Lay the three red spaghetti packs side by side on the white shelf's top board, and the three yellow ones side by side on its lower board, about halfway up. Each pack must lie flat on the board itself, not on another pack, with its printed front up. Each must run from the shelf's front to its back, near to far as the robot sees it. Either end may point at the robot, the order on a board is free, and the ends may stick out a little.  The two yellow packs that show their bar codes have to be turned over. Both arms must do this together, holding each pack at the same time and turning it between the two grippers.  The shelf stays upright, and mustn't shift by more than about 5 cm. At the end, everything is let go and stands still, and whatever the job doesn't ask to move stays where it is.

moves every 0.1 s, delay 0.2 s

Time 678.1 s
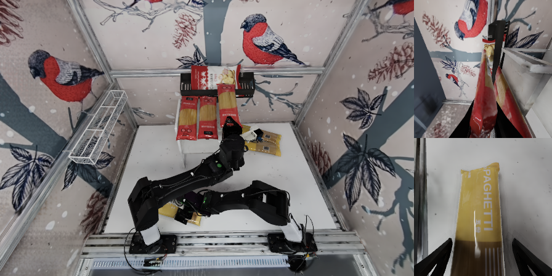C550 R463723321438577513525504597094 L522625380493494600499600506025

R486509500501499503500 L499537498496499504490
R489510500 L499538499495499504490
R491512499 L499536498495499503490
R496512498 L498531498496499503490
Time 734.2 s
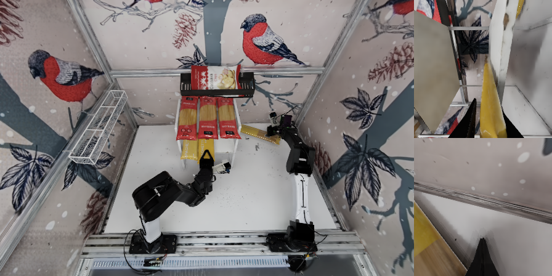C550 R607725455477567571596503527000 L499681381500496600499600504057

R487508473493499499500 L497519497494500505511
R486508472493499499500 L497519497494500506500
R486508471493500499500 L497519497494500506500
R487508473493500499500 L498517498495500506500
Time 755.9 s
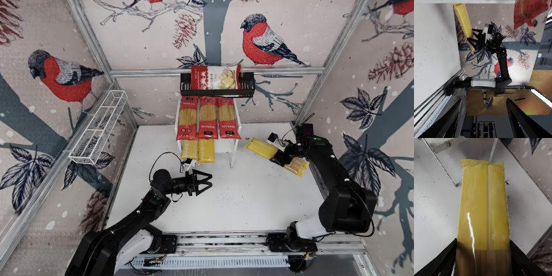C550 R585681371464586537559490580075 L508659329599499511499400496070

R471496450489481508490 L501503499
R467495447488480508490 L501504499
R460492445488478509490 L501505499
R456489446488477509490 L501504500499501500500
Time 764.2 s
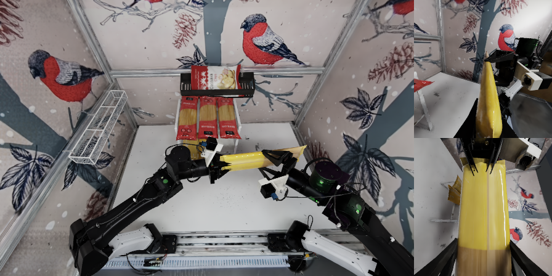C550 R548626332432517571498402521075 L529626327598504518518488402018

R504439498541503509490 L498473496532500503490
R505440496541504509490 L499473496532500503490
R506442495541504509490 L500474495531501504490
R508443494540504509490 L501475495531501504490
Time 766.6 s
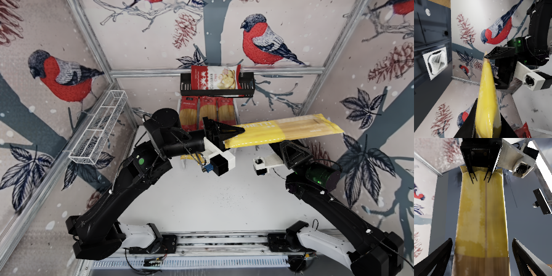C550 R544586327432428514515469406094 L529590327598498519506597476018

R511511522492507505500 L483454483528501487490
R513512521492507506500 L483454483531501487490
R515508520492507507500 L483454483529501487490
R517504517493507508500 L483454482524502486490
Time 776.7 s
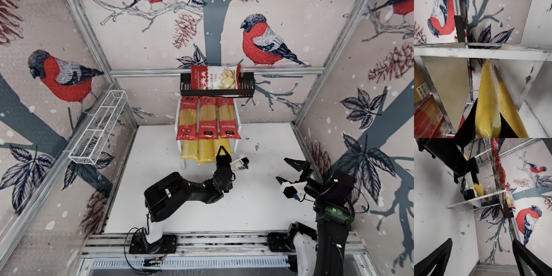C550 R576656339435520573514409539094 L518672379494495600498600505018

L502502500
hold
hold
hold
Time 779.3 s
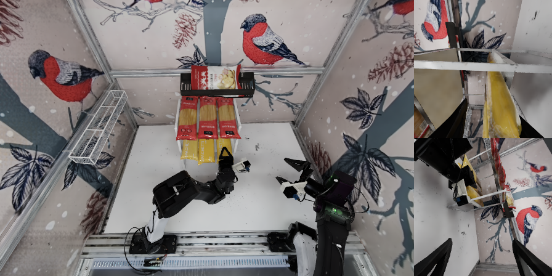C550 R576656339435521573515409539094 L521680381497497600500600503061

L496522498495499507500
L497521498495499507500
L498519499496499507500
L499517499496499507500
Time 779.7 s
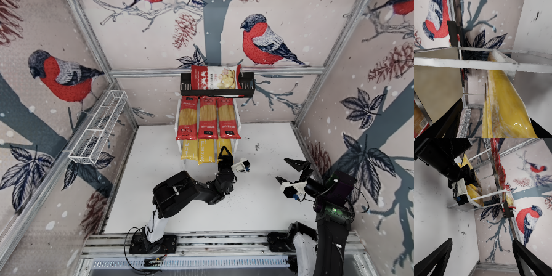C550 R576656339435521573515409539094 L521681380497497600500600503071

L499514500497499506500
L499508500498500504500
L500502489
L501499477
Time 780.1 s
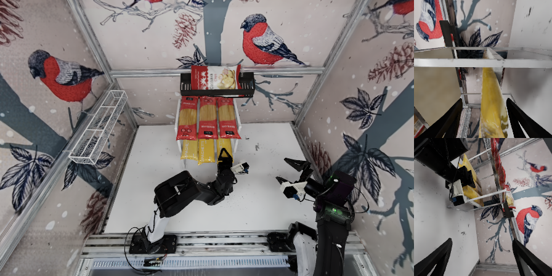C550 R576656339435521573515409539094 L520686380496500600496600500071

L502497464
L504490456500501498500
L501481458502500496500
L498476461502499493500
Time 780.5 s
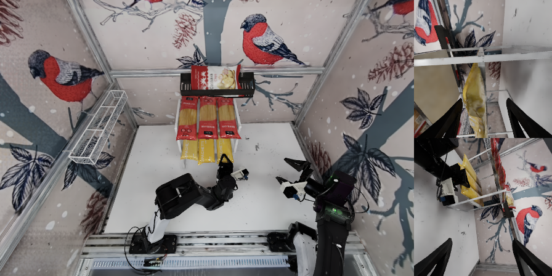C550 R576656339435521573515409539094 L521692371498504600488599496071

L496479465501498493500
L496484469501498494500
L496487473500498495500
L496488483500498495500
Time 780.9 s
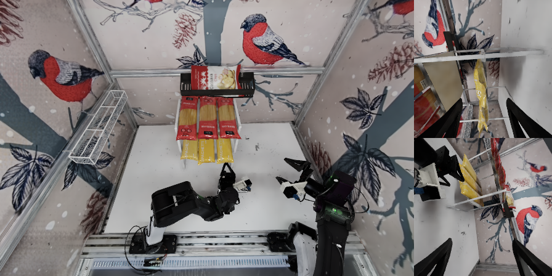C550 R576656339435521573515409539094 L522688357499503600490599497071

L495485496498497495500
L496482506496497495500
L497482510496498495500
L500482511497499495500
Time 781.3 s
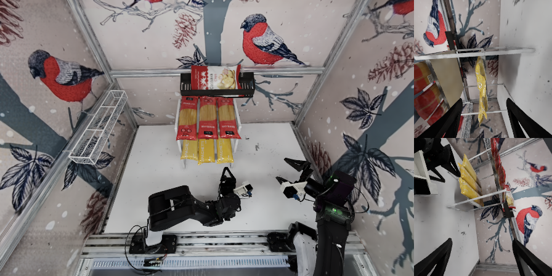C550 R576656339435521573515409539094 L521688355498506600490599494071

L500485511497499496500
L502487510497500496500
L503484510498501495500
L503483508499501494500
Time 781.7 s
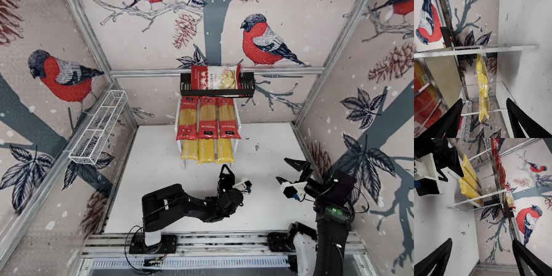C550 R576656339435521573515409539094 L519687357495510599489599490071

L503483505500501494500
L504483503501501494500
L505482503501501493500
L505481503502501493500
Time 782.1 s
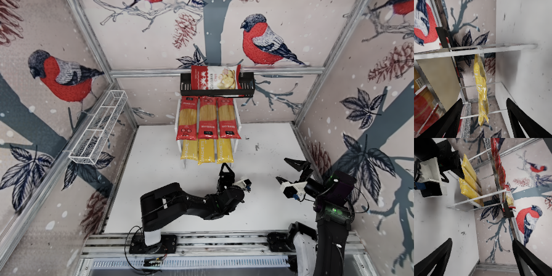C550 R576656339435521573515409539094 L519688359495512599489599488071

L503482502502501494500
L501488501501500496500
L501495501
hold
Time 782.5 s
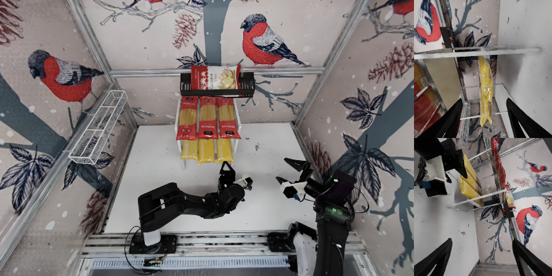C550 R576656339435521573515409539094 L520683359497511599494599489071

hold
L499503500
L499503500
L500503500
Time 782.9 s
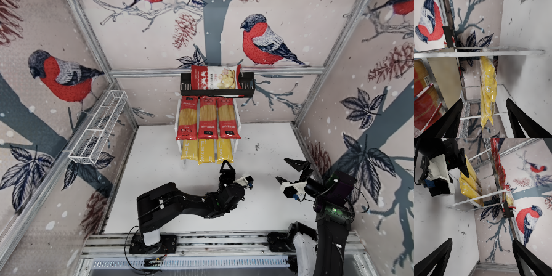C550 R576656339435521573515409539094 L521682359497511599495599489071

L500503500
L500502500
L500502500
hold
hold
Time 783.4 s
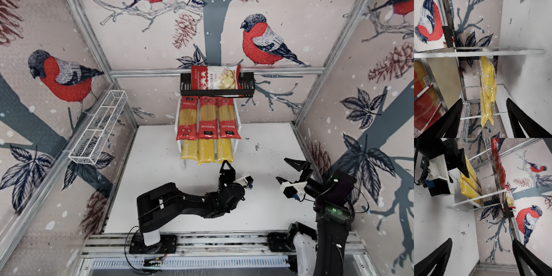C550 R576656339435521573515409539094 L521682359497511599495599489071

hold
hold
hold
hold
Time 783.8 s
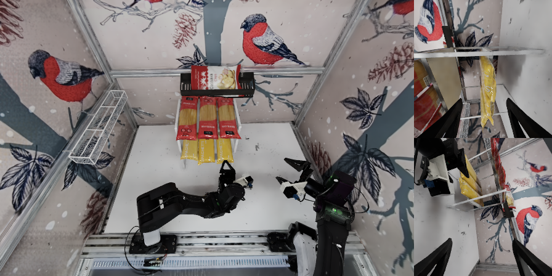C550 R576656339435521573515409539094 L521682359497511599495599489071

hold
hold
hold
hold
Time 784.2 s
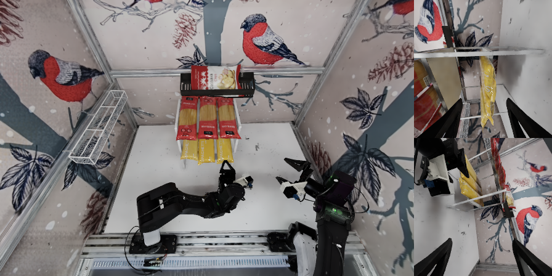C550 R576656339435521573515409539094 L521682359497511599495599489071

hold
hold
hold
hold
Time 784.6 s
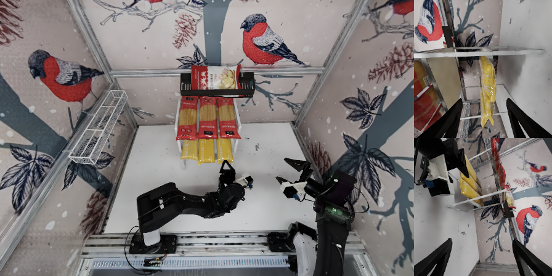C550 R576656339435521573515409539094 L521683359497511599495599489071

done
